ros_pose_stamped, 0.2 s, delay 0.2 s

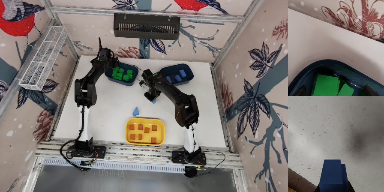R 349 -66 84, 3 1 -100, 73 -68 1, 23. L 631 230 83, 66 -16 -74, 16 -92 35, 69. Camera -121 -16 978, 48 1 -88, 6 -100 2
right_pose: {position: {x: 0.3488, y: -0.0659, z: 0.0838}, orientation: {x: -0.917, y: -0.399, z: -0.014, w: 0.000}}
right_gripper: {position: 0.0229}
left_pose: {position: {x: 0.6310, y: 0.2300, z: 0.0833}, orientation: {x: 0.921, y: 0.140, z: 0.336, w: 0.139}}
left_gripper: {position: 0.0695}

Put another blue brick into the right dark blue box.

right_pose: {position: {x: 0.4373, y: -0.1478, z: 0.1523}, orientation: {x: -0.950, y: -0.297, z: -0.098, w: -0.022}}
right_gripper: {position: 0.0000}
left_pose: {position: {x: 0.6038, y: 0.2347, z: 0.1566}, orientation: {x: 0.919, y: 0.135, z: 0.342, w: 0.142}}
left_gripper: {position: 0.0906}
